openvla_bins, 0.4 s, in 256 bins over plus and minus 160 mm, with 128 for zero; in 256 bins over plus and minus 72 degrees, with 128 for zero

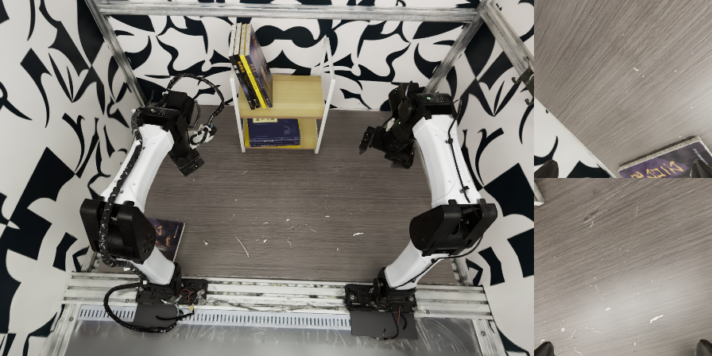R 318 -61 812, -5 35 94, 91 40 -10, 90. L -250 -60 842, -16 25 95, 63 77 -10, 87. Camera 904, 2 -50 -86

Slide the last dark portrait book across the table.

128 128 128 128 128 128 254 115 144 127 126 132 136 240
